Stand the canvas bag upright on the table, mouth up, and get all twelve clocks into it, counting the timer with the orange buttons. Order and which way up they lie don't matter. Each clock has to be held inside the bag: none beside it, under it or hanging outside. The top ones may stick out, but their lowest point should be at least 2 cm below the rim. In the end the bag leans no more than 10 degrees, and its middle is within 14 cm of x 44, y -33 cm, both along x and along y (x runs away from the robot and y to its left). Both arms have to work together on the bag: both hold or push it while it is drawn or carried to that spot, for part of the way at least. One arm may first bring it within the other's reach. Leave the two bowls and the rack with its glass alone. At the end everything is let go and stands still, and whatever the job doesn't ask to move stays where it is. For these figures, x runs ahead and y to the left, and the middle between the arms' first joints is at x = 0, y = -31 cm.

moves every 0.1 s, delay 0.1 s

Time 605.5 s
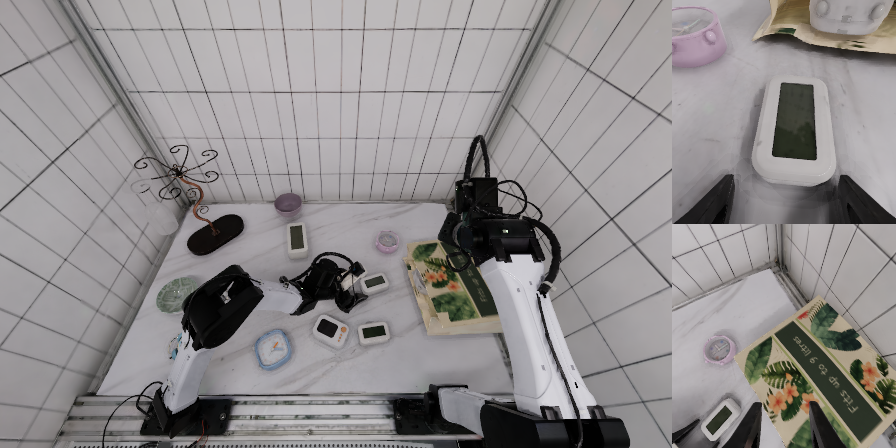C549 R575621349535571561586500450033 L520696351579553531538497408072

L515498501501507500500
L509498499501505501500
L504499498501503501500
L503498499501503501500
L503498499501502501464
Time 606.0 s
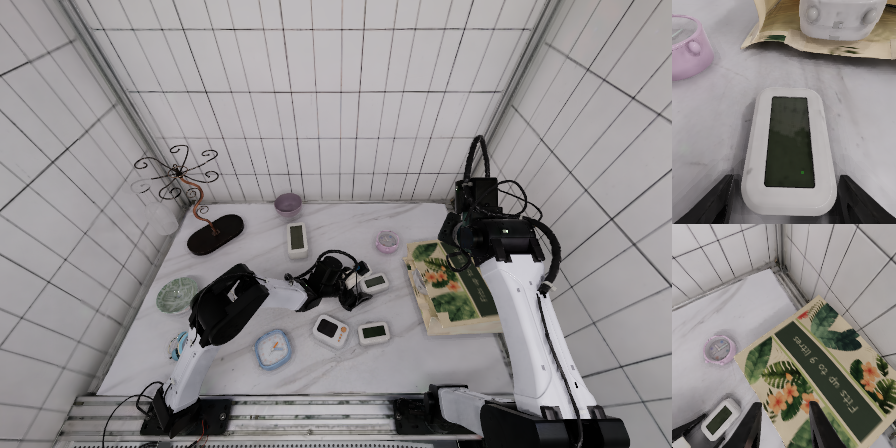C549 R575621349535571561586500450033 L524696352581552527533497406072

L503498500501502501464
L503498500501501501482
L503498500500501501483
L502498500500501500483
L501499500
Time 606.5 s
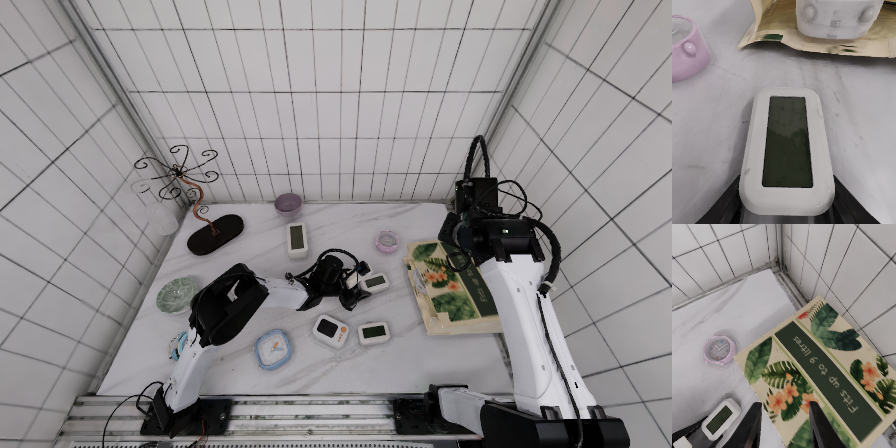C549 R575621349535571561586500450033 L524696352581553526532497405054

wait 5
L502482500
L503464499
L510453492499504499490
L517442485497507497490
L524441482498508495490
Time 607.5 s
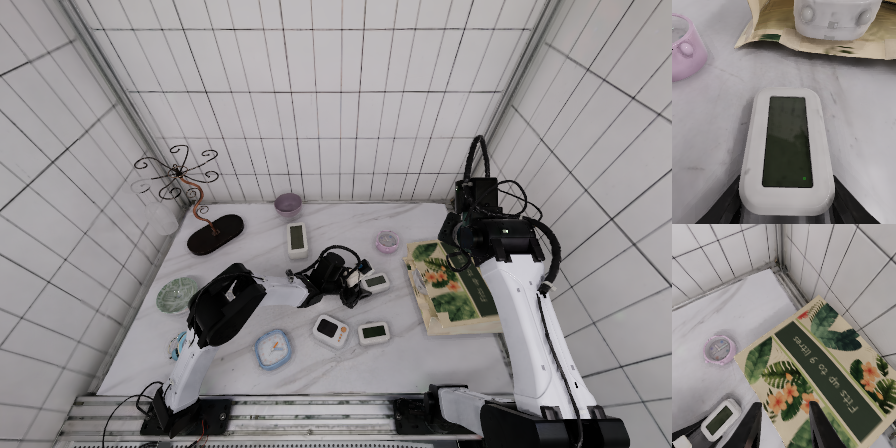C549 R575621349535571561586500450033 L525692351580555522530495405054

L525450480498509495490
L520463481497507496490
L514472484496505498490
L509476489497503498490
L510478493499502498490
